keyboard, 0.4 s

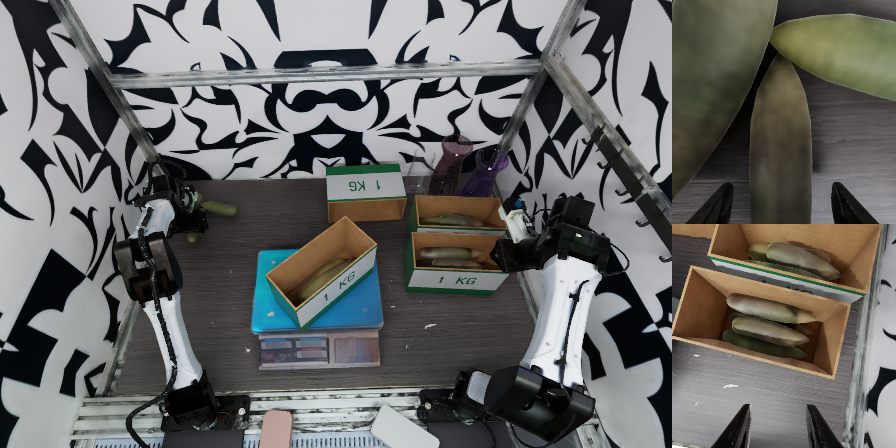R 365 688 394, -10 87 48, 98 0 19, 36. L -464 932 638, 1 94 34, 100 -1 -1, 64. Camera 959, -1 82 57, 100 1 0

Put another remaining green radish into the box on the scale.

L> s1
